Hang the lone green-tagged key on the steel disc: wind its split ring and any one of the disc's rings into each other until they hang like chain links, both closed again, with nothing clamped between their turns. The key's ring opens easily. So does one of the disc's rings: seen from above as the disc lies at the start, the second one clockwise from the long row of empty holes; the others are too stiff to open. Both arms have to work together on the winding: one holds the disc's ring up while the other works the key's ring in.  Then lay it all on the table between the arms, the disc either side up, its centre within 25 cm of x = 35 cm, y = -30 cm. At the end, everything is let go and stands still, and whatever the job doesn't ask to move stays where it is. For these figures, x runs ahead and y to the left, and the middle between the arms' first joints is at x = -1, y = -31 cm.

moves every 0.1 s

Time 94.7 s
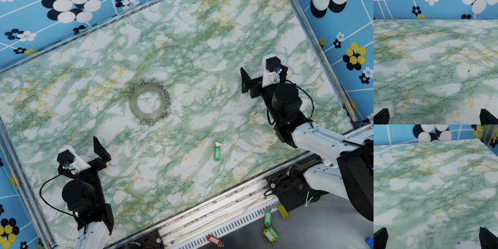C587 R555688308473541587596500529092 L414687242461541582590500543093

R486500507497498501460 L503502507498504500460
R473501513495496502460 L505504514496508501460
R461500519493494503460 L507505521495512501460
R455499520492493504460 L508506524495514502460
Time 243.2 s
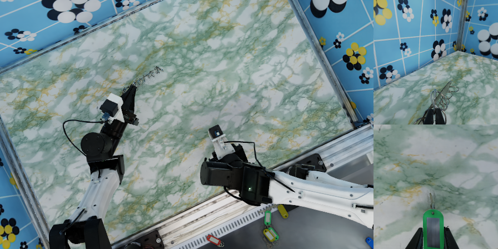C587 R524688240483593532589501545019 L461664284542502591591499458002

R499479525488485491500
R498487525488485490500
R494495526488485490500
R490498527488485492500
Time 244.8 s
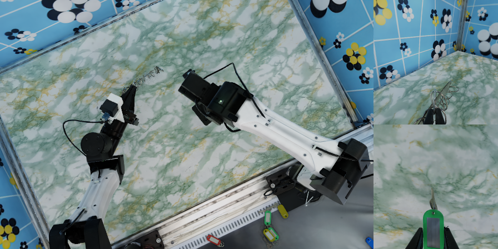C587 R516682273496599510578497563019 L461664284542502591591499458002

R494506501494497500500
R494506502494497500500
R494506501494497500500
R497505498494498500500
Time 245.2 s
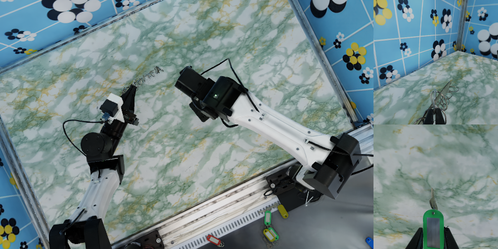C587 R514683275497600509577497563019 L461664284542502591591499458002

R498504496495498501500
R499504495495498501500
R499504495495498501500
R499504495495498501500
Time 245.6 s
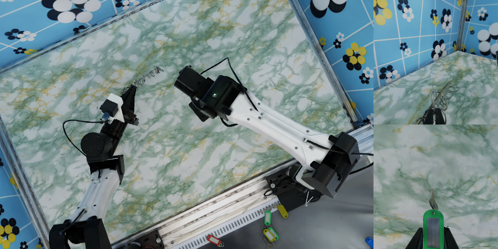C587 R514683275497600508577497564019 L461664284542502591591499458002

R499503496495498502500
R498503497496499501500
R499503498
R499502498
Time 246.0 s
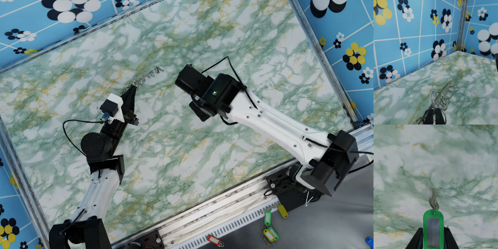C587 R514684274496600504576500565019 L461664284542502591591499458002

hold
hold
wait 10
R502506498
R503512497
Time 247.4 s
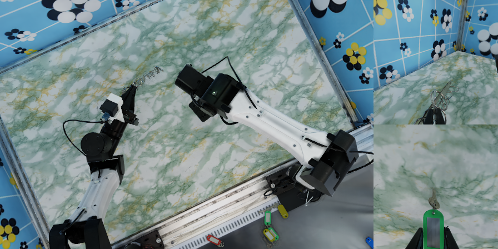C587 R514684273496600504576500565019 L461664284542502591591499458002

R508518490502501502500
R512521485504502503500
R514518481507503506500
R509512482510504509500
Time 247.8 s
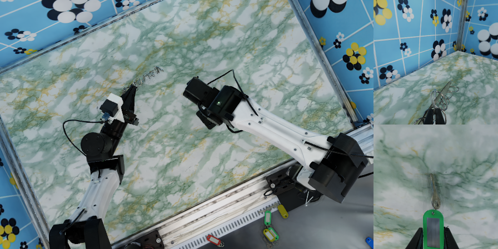C587 R521693267499600503576499564019 L461664284542502591591499458002

R504511485513505512500
R502511490513505512500
R498508496512505511500
R496506500512505511500
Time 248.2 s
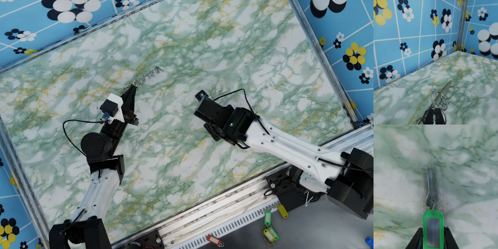C587 R524698261492599511578499563019 L461664284542502591591499458002

R495504501513505512500
R498504499512504511500
R499504499509503508500
R499505500508503507500
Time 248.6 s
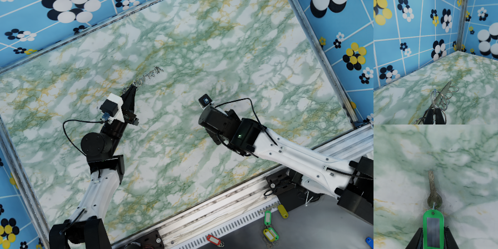C587 R524699261484597521579500561019 L461664284542502591591499458002

R501507499508503506500
R503507497508502506500
R499501500508502507500
R496498503508502508500
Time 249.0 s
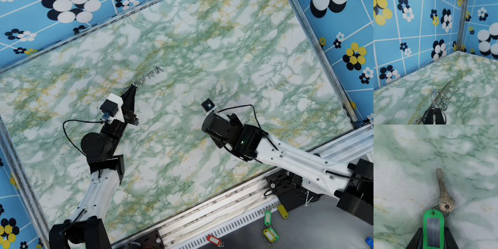C587 R525702259483595525579499561019 L461664284542502591591499458002

R496498503509502508500
R497499502507502507500
R498498502505502505500
R497496503504502505500
